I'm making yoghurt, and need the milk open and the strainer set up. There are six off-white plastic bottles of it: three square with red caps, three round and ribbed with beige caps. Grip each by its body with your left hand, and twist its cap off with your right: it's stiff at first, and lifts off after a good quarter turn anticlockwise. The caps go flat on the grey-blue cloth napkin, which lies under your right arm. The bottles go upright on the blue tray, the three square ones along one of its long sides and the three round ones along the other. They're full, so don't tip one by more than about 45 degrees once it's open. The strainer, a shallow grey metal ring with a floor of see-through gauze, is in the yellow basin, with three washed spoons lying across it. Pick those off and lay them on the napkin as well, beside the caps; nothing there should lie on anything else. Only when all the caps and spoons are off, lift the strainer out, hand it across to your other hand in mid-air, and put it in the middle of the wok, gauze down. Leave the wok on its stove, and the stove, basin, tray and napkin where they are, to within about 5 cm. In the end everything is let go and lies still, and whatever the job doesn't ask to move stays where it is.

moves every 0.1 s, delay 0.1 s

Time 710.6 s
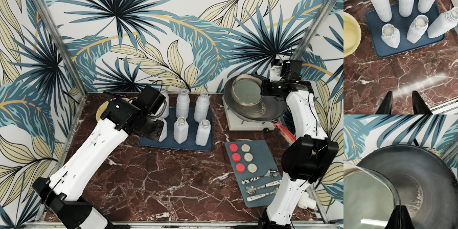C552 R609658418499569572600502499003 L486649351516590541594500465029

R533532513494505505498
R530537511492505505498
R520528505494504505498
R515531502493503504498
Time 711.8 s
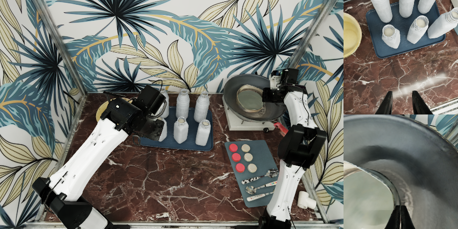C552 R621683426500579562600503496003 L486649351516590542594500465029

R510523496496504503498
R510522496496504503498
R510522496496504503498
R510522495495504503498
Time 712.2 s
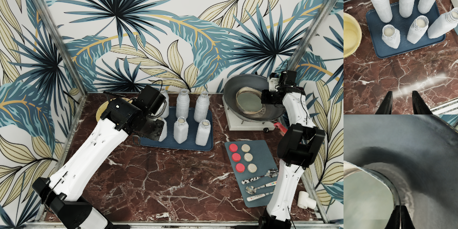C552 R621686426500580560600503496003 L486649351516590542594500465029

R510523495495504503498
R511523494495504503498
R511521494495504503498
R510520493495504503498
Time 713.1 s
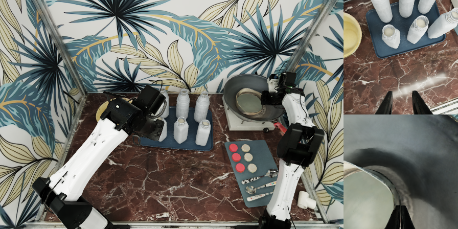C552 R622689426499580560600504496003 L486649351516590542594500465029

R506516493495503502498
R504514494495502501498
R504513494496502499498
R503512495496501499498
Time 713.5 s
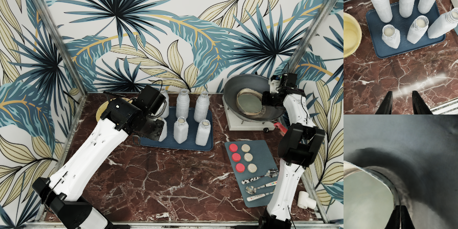C552 R623690426498580559600508494003 L486649351516590542594500465029

R502511495496501498498
R501509496496500498498
R501509496496500498498
R501509496497500498498
R501509496497500498498
R501509496497500498498
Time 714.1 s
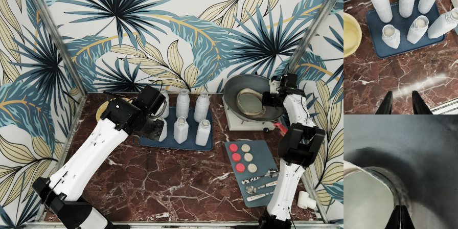C552 R624691426498581559599508493003 L486649351516590542594500465029

R501508496497500498498
R501508496496500498498
R501508496497500498498
R501508496496500498498
R501508496496500498498
R501507496497500498498
R501507496497500498498
R501508496497500498498
R501508496497500498498
R501502496497500498524
R501496496497500498524
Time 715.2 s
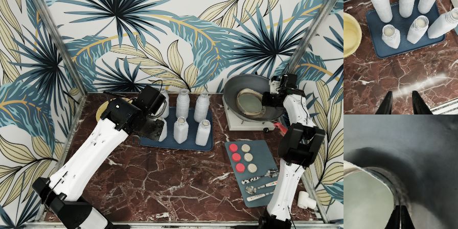C552 R624692426499581559599507492006 L486649351516590542594500465029

R499484496498499499517
R496459499503499501500
R494445497505499501500
R492434496508499502500
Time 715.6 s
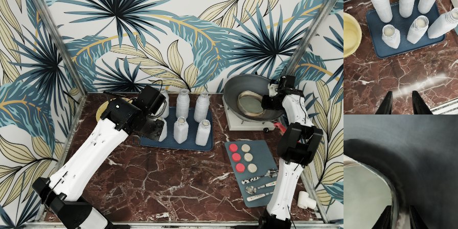C552 R625695423502586551600503491026 L486649351516590542594500465029

R490430491509498502500
R487425486510498502500
R488426490511498502500
R490428496513498502500
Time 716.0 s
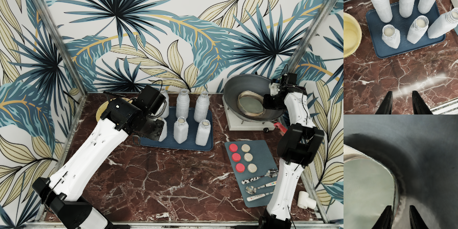C552 R625691419501588547600503491026 L486649351516590542594500465029

R488429492513499502500
R486427486512499502500
R487428487513499502500
R485423484514499502500
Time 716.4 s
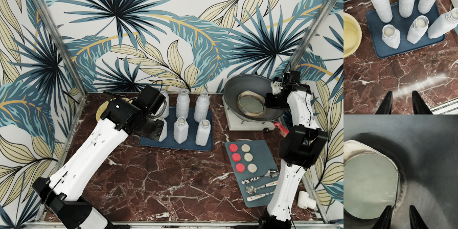C552 R624686415501589546600503491026 L486649351516590542594500465029

R483424481513499502500
R484435485511499502500
R487443492512499502500
R490451497511499503500
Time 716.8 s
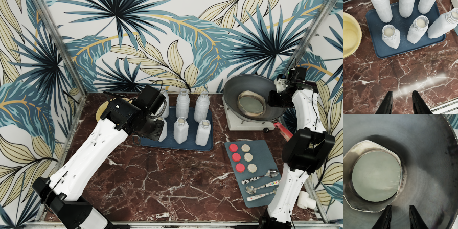C552 R622677410502588548600503491026 L486649351516590542594500465029

R490455499511499503500
R491454500512499503500
R490453502513499503500
R492455502512499502500
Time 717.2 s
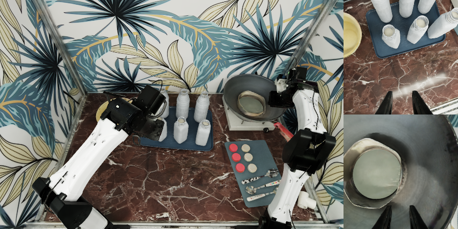C552 R622676409502588547600503491026 L486649351516590542594500465029

R493461502511499502500
R496473503508499501500
R498489503504500501500
R500500503
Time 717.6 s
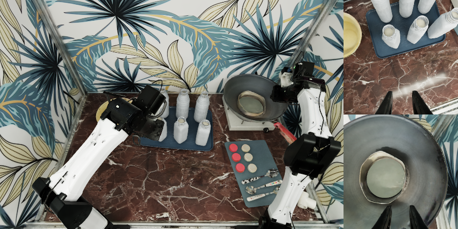C552 R620665409500583556600505492026 L486649351516590542594500465029

R501505502
R501505502
R501505502
R501506501
R501505501
R501506501
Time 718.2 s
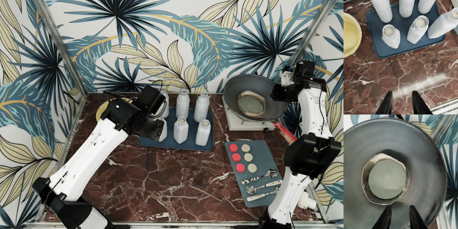C552 R620664409500582557600506492026 L486649351516590542594500465029

R501506501
R501506501
R501506500
R501505500
R500505500
R500504500
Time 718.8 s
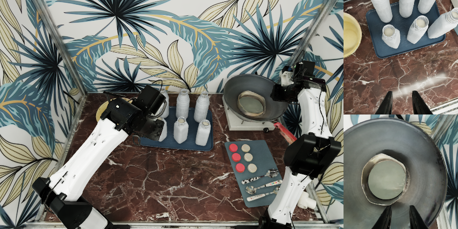C552 R620664409500582557600506492026 L486649351516590542594500465029

R500503500
R500502500
hold
hold
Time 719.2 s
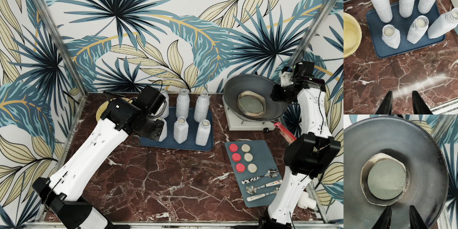C552 R620665409500582557599506492026 L486649351516590542594500465029

hold
hold
hold
hold
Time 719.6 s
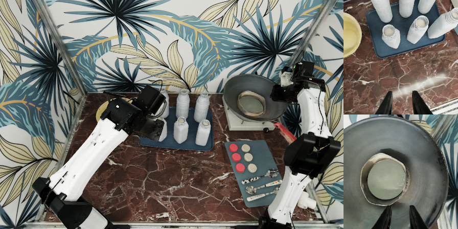C552 R620665409500582557599506492026 L486649351516590542594500465029

done
